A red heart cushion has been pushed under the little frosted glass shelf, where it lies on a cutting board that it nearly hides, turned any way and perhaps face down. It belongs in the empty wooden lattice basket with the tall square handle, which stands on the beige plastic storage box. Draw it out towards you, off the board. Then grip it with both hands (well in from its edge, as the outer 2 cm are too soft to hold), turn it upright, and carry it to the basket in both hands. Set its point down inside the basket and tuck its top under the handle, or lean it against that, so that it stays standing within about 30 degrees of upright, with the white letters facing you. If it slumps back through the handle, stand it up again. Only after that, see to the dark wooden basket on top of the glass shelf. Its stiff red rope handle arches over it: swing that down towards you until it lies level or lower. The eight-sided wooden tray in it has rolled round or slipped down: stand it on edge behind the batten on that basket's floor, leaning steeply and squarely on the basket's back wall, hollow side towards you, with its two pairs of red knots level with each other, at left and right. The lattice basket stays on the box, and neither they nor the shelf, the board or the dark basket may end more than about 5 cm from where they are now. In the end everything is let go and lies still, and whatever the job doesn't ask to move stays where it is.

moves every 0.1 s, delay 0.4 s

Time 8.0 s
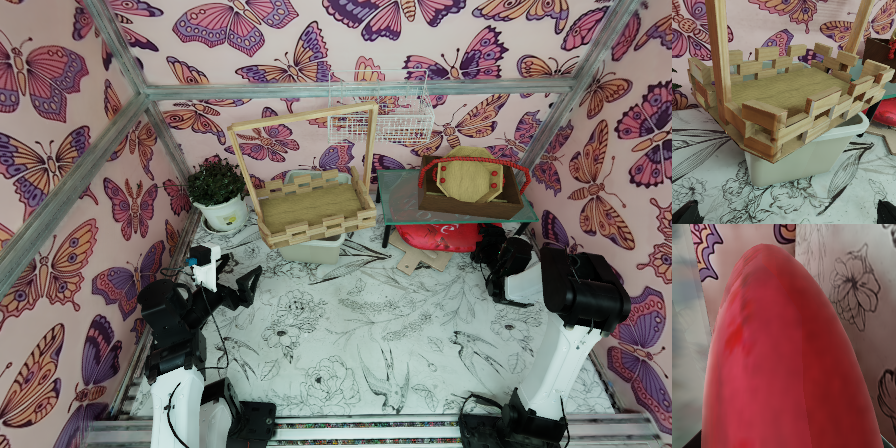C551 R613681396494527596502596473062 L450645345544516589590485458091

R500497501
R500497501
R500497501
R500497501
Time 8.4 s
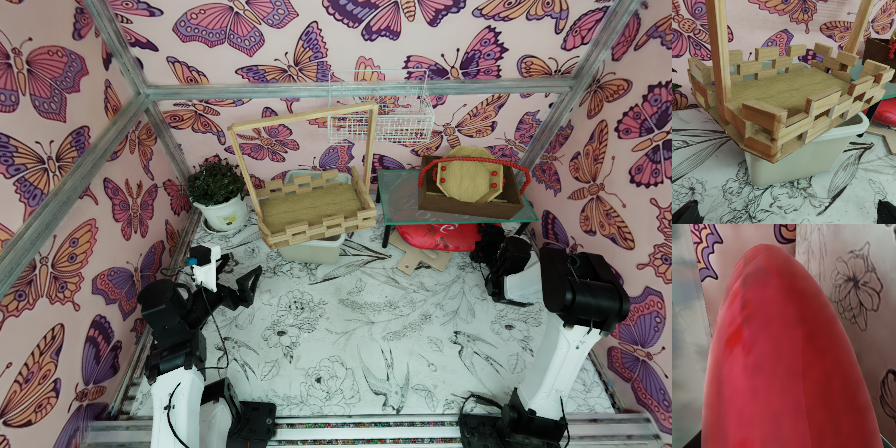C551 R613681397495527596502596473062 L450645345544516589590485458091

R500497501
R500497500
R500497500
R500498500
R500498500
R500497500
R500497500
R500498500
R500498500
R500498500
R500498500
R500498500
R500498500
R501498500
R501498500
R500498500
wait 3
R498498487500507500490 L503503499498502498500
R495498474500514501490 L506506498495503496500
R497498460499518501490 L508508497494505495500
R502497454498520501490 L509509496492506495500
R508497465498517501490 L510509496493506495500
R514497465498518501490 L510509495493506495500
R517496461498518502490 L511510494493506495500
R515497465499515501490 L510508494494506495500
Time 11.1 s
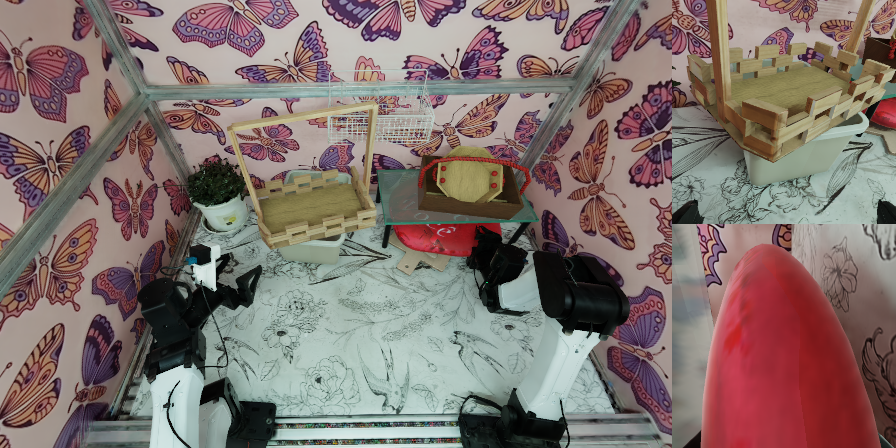C551 R610681387505527596499596473062 L451646345545517588589482458091

R515496463499514501490 L511508494494506495500
R515495462499514501490 L511509494493506495500
R513495465499512501490 L510508495494506495500
R513494464499511501490 L510509494493506495500
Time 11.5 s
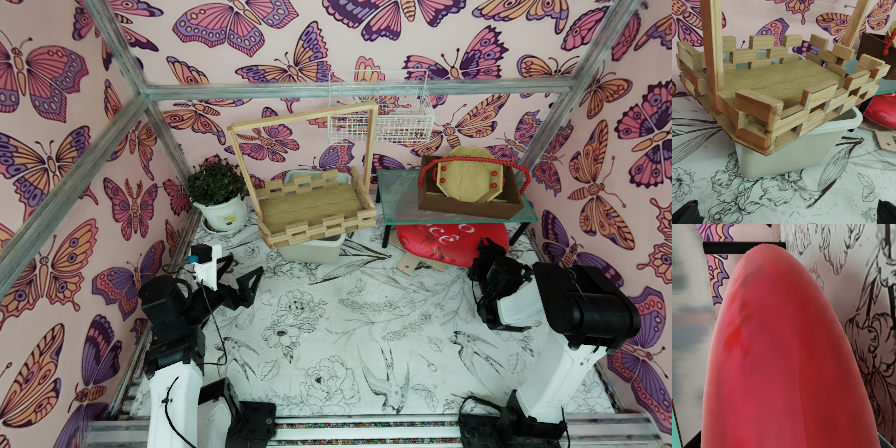C551 R612680375519529594496596471062 L452647344547520586588478457091

R513495462499509501490 L512510494493507494500
R510495468499507501490 L512508494494506495500
R511495470498504502490 L512508493493507494500
R511495473498502502490 L513509493492508494500
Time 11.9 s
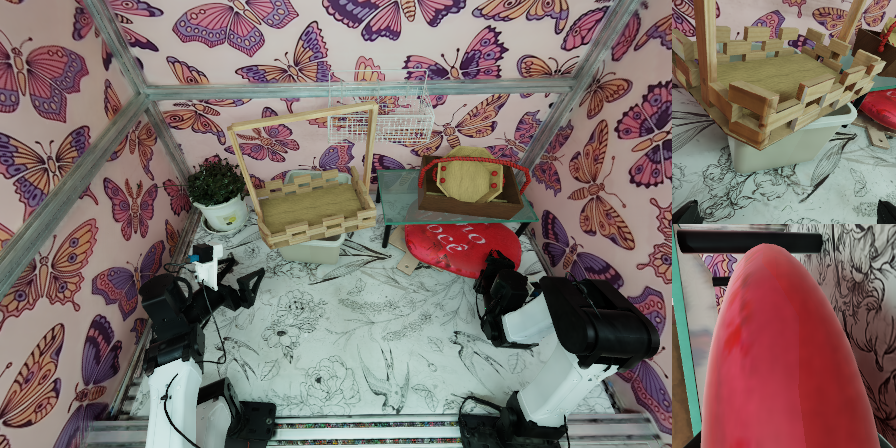C551 R615679365528530591493595471061 L453649344550522584586474456091

R511494471497499502490 L514510492491508493500
R507495475496495502490 L515511492491509493500
R501496481495491502490 L515511491491509493500
R496499484494487501490 L515510491491509493500
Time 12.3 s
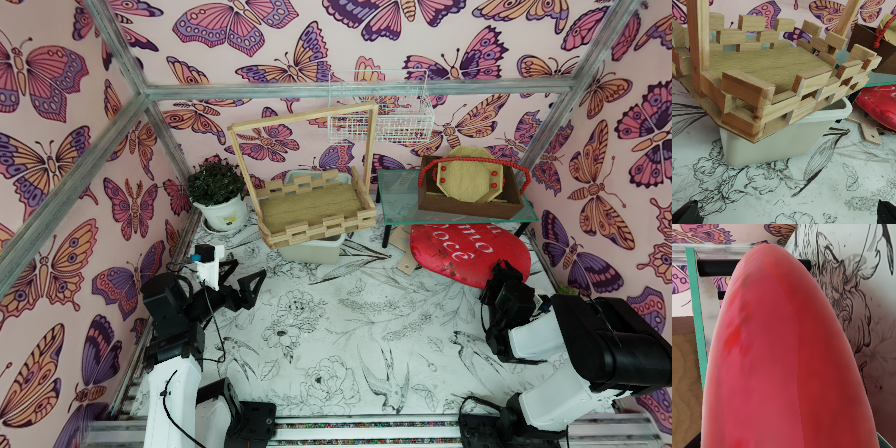C551 R617677355532531590492595470061 L454650344553524582584470455091

R493502486492486501490 L515509491492509493500
R492504486491485501490 L516510490492509493500
R491502487490485501490 L516510490492509493500
R491501487490486501490 L516509490492509493500
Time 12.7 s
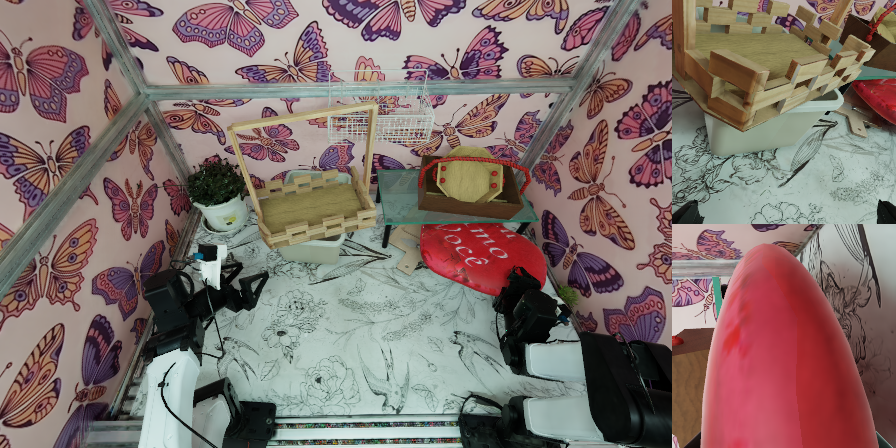C551 R621672349529531591492595471061 L456653343557527577580462454091

R490499487491486502490 L515508491493509493500
R491496489492487502490 L515508491493509493500
R491493487493487502490 L516509490492510493500
R491492486493486502490 L517509489491511493500
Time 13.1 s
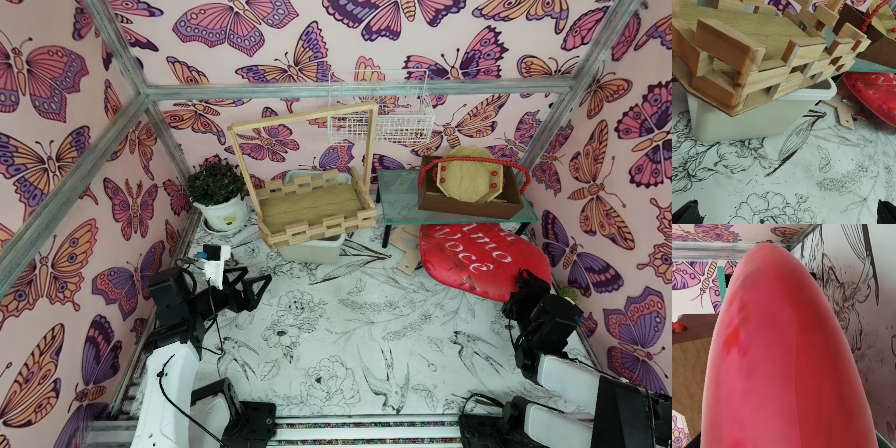C551 R621670345521536591495593465061 L458656342562530573576454454091

R491495484495486503490 L518509489491511492500
R491499485496485504490 L518510488490511491500
R489506487498484505490 L519511487489512490500
R487508490501483505490 L519511487489512490500
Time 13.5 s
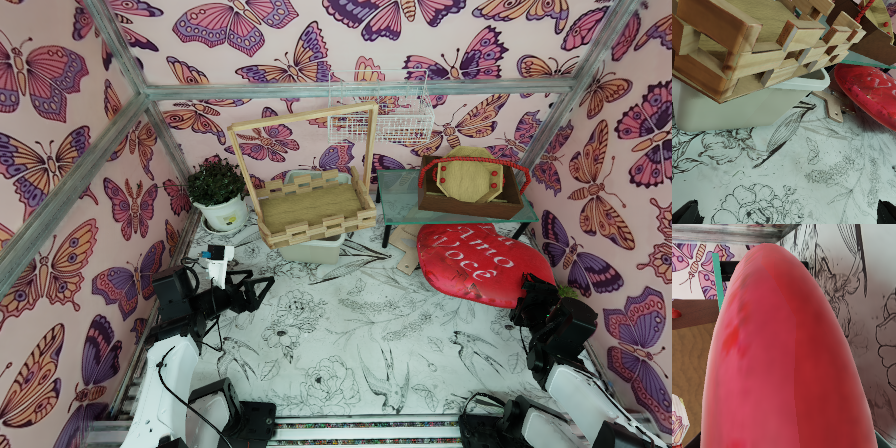C551 R621668341513540591498592460061 L460659341567532567572448454091

R481507492505479504490 L520511486488512489500
R475509491507476504490 L521511485488512488500
R465505492508472503490 L521510485488513488500
R457499493509469501490 L520509485488513488500
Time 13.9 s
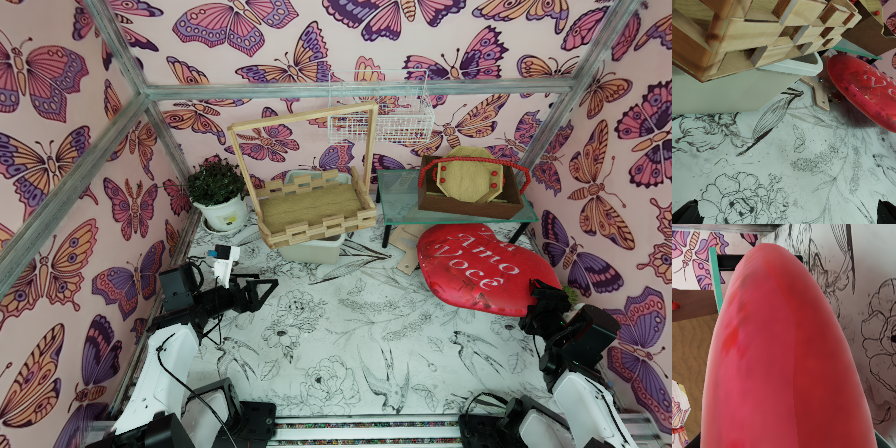C551 R623668337505542591500591458061 L463662340573534559565439455091

R451492496509466500490 L519508485489512488500
R449493496508466501490 L519507484489511488500
R449498497507466502490 L519506484489511488500
R450499499507467503490 L518505485489511488500
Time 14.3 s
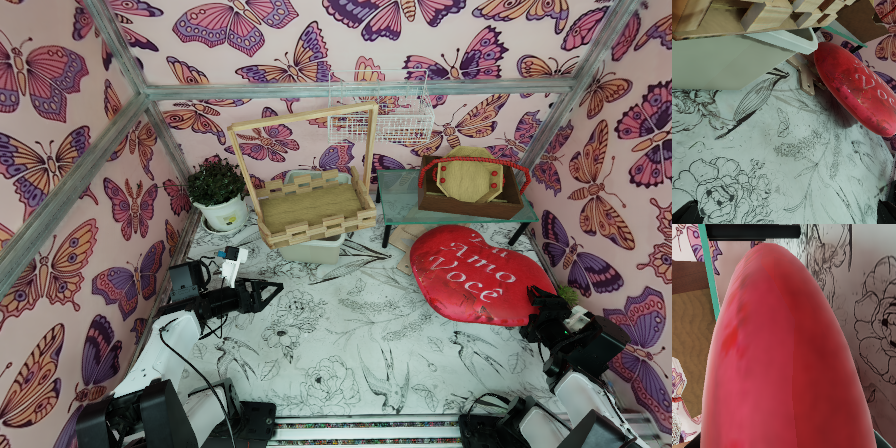C551 R618670336488537592505593463061 L467666339580535548556429457091

R450503501508467503490 L517505485489510488500
R451504502509468502490 L517505484489510488500
R449507501510468502490 L518505484488510487500
R448507499511469501490 L518504485488510487500
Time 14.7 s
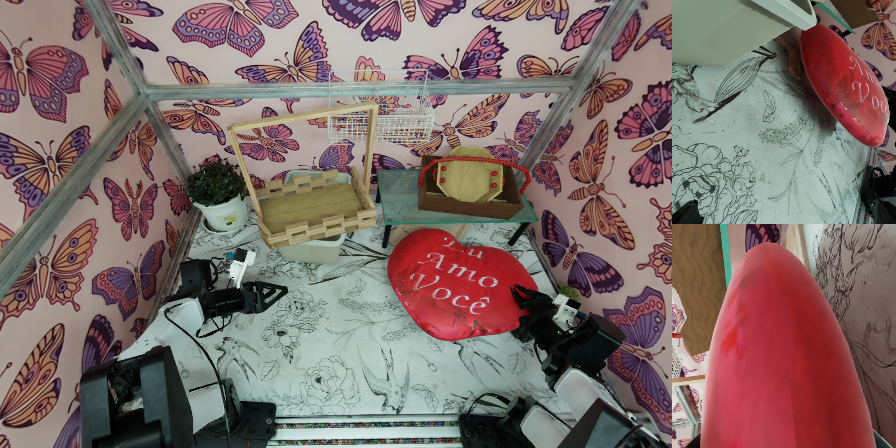C551 R606670337464532588516595472061 L471670337586533539548422461091

R461502497509476502490 L514501486491507489500
R461499494509477502490 L514500485491507489500
R458498492509477502490 L514500485490507488500
R462501492506479503490 L513500486490507489500
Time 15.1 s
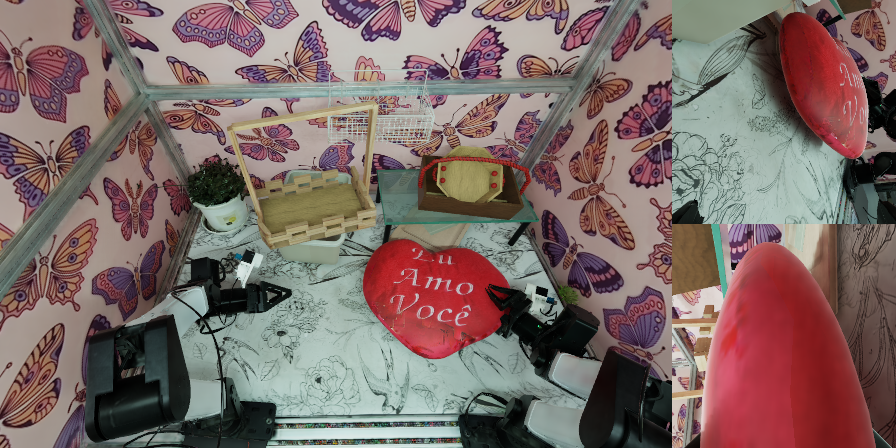C551 R592675340441527576522596483060 L474673336591531529540416465091

R458500489504478504490 L513501485489506489500
R460497490504480503490 L513499485489506489500
R460497492502480503490 L514500486489506488500
R471500490498485504490 L511498487490505490500
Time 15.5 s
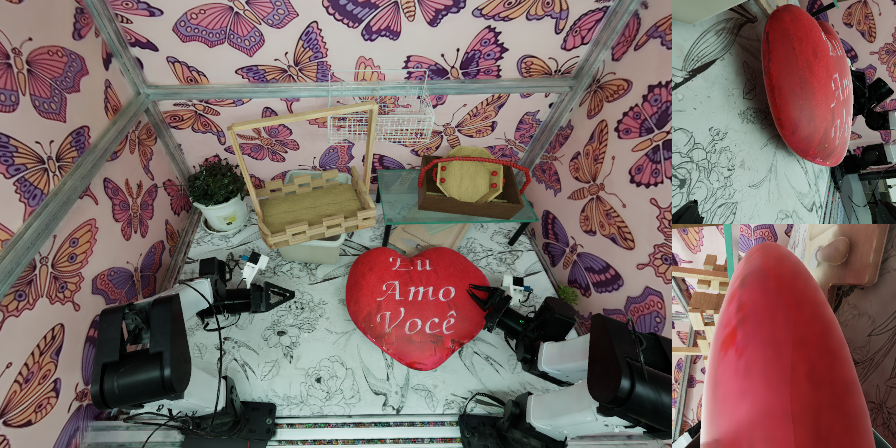C551 R580675341428522566526596497060 L476676334593529522535412468091

R478503490496488504490 L510496487491504490500
R480505490494490504490 L509494487492503491500
R479507490494490504490 L509495487491503491500
R480507490493490504490 L509496487490502491500
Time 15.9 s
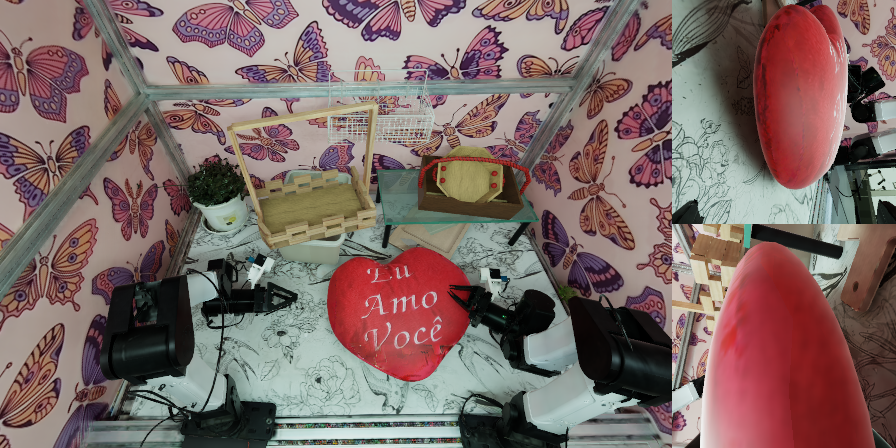C551 R569673341418517555528595511060 L478678333595526516530409471091

R484507491493492504490 L509495488490502491500
R486506493493493504490 L508494488491502491500
R487506492492494503490 L508494489491501492500
R488507492492494503490 L507494489491501492500
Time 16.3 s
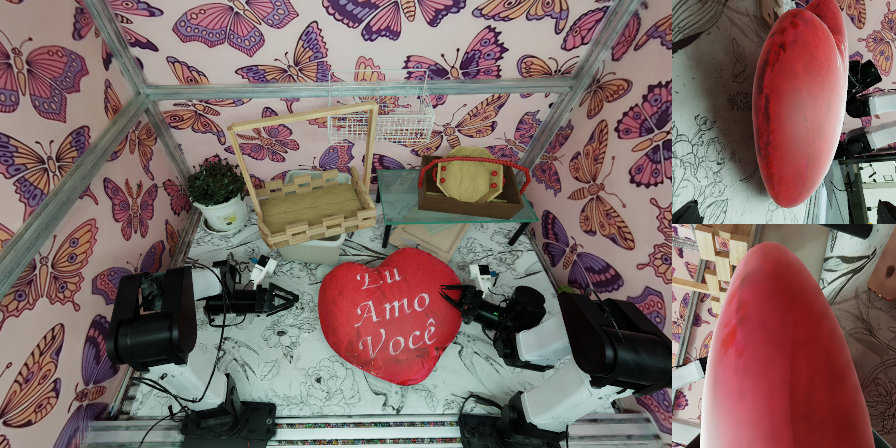C551 R564672341414516549527595516060 L479678333596524513527408472091

R488507493492494503490 L508494488491501492500
R491508494492495503490 L507494488491501492500
R494509494491496502490 L507494489491501493500
R497509493490497502490 L506493490492500493500
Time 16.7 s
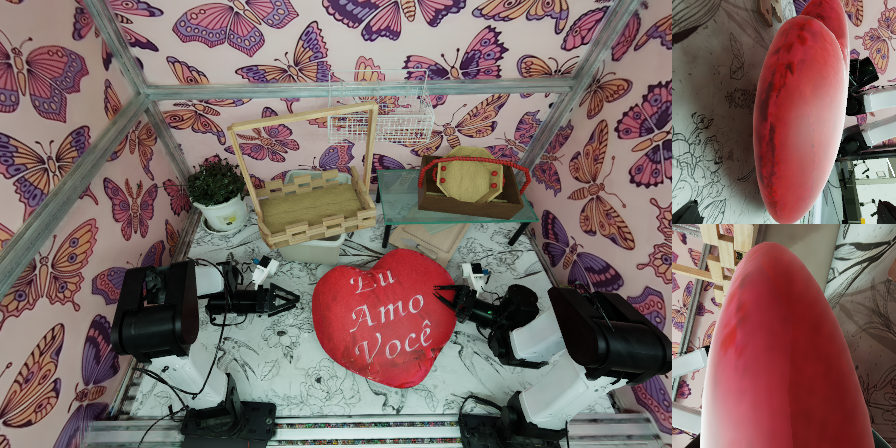C551 R560672340412514545525595519060 L480679332597523511525407473091

R497509493490498502490 L506492490492500493500
R497509493490498502490 L505494490492500494500
R497509493490498502490 L503497491493500495500
R498509493490498502490 L502499493494500497500
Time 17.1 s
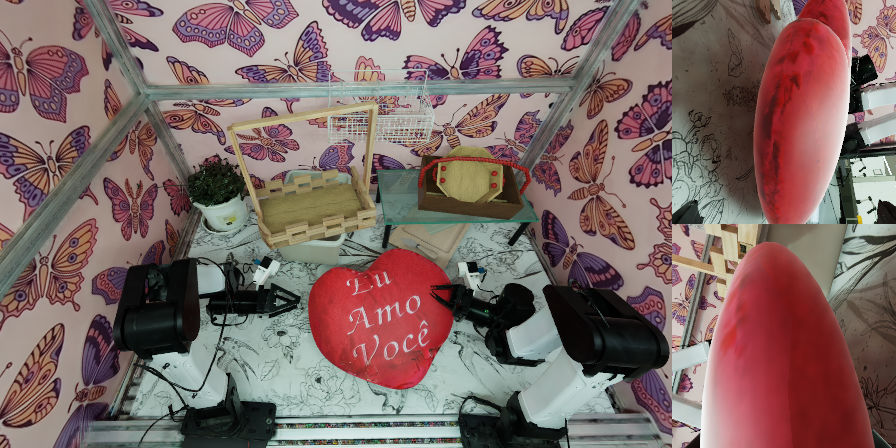C551 R558671340411514544525595521060 L480679332597522510524406474091

R498508494492498502490 L501500495496500499500
R498507494494498501490 L501500497
R499505495496498501490 L500500498
R499504496497499501490
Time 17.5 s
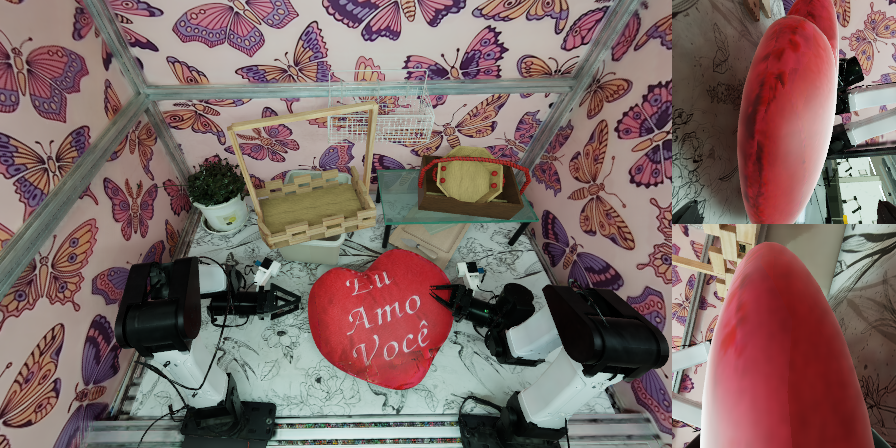C551 R558672340411514543524595518060 L481677330598517508519404479091

R499503497
R500502498
hold
hold
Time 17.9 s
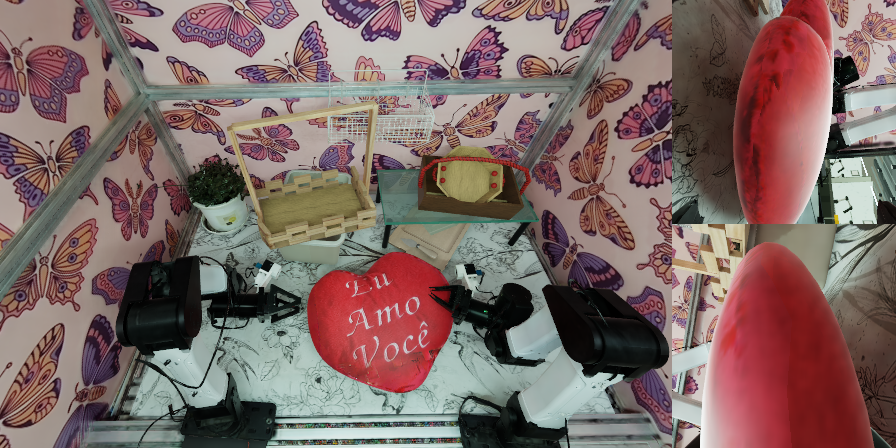C551 R558673340410515541522596514060 L482677329598517508518403481091

hold
hold
hold
hold
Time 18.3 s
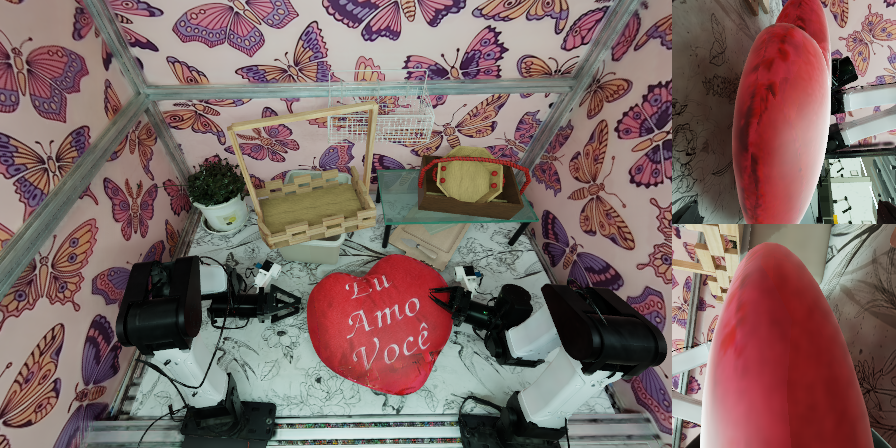C551 R558674339410515541522597512060 L482677329598517508518403482091

hold
hold
hold
L509509502503500502500
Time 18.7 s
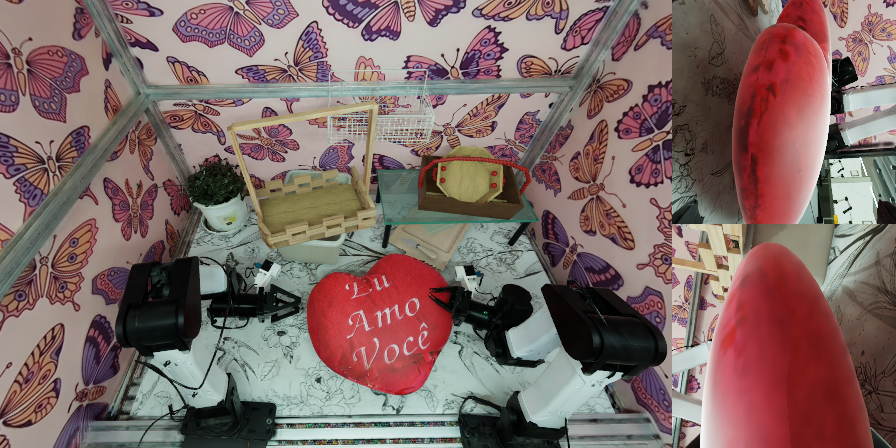C551 R558674339410515541522597513060 L482677329598517508518403481091

L519517503506499504500
L528517504507499504500
L530513513508498504500
L521507522507497503500
L521501522507496502500
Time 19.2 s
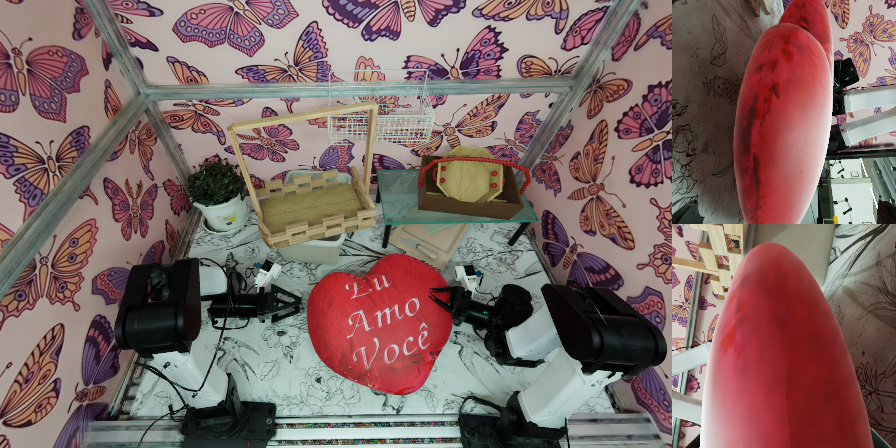C551 R558674339410515541522597513060 L484679327598518508519404481091

L520497521507496501500
L518495518507496500500
L512495516506496500500
L510497513505496500500
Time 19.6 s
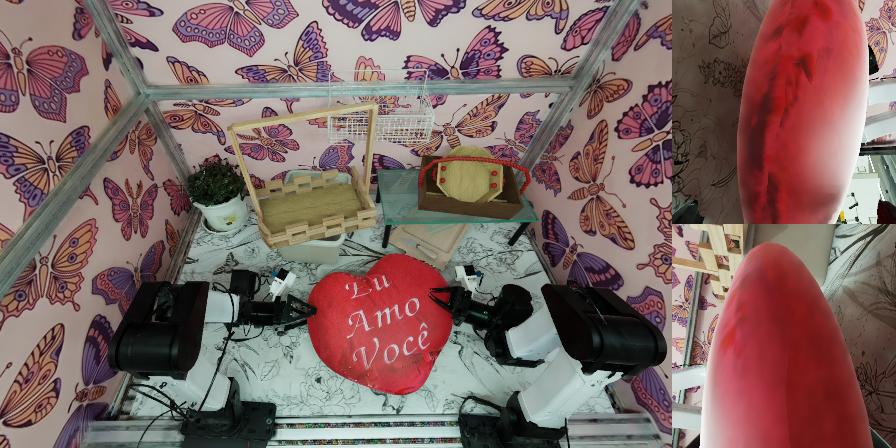C551 R558674339410515541522597513060 L492684326597522506522404481091

L509500510504497500500
L510502508503498500500
L509503507503498500500
L509502506503498500500
